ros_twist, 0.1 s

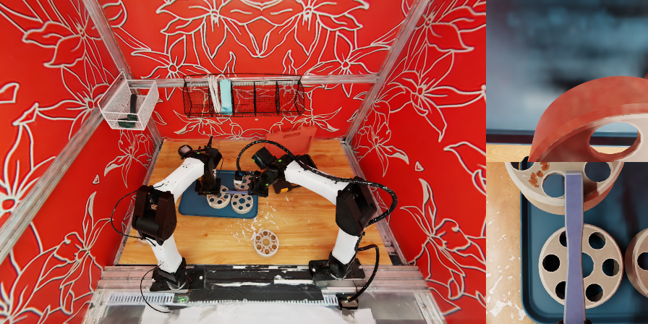R 291 6 133, 7 50 -86, 99 -15 -1, 12. L 307 179 101, 1 -1 -100, -9 -100 0, 42. Camera -143 45 865, 64 -2 -77, -5 -100 -2

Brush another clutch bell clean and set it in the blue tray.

right_twist: {linear: {x: -0.033, y: 0.064, z: 0.036}, angular: {x: 0.09, y: -0.01, z: 0.05}}
right_gripper: {position: 0.000}
left_twist: {linear: {x: -0.003, y: -0.004, z: 0.000}, angular: {x: 0.00, y: 0.00, z: 0.46}}
left_gripper: {position: 0.020}
